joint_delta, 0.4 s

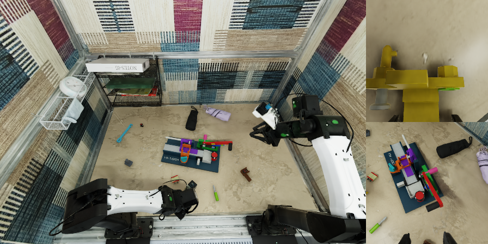R joints -3 72 90 -76 -38 -43, 271 -213 327, 44 59 -68, 79 -61 -2, 32. L joints -76 77 32 -30 -10 -31, 87 81 19, 21 -20 -96, -69 -73 0, 46. Camera -109 69 863, 63 0 -78, -2 -100 -1

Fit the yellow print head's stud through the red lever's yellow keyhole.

R500500500500500500501 L510504505511496505494
